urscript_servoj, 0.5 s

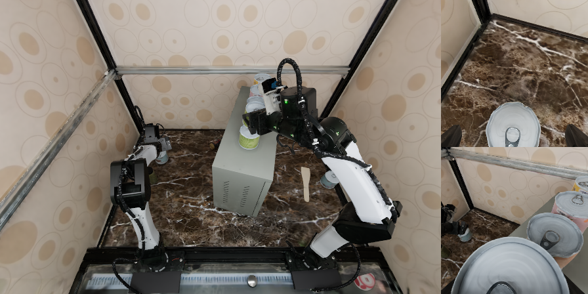R joints 42 92 127 -58 15 7, 339 -55 489, 82 42 -39, 44 -90 -2, 74. L joints 7 110 77 -10 -10 -9, 519 395 126, 68 26 -69, 35 -94 -1, 92. Camera -127 69 872, 65 -2 -76, -1 -100 1
servoj([0.7332, 1.6076, 2.2173, -1.0088, 0.2667, 0.1166]) # right
rq_move(50) # right
servoj([0.1230, 1.9221, 1.3413, -0.1792, -0.1681, -0.1603]) # left
rq_move(1) # left

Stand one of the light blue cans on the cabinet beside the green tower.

servoj([0.7410, 1.6026, 2.1389, -1.0004, 0.2742, 0.1183]) # right
rq_move(85) # right
servoj([0.1266, 1.9927, 1.2271, 0.0114, -0.1612, -0.1570]) # left
rq_move(0) # left
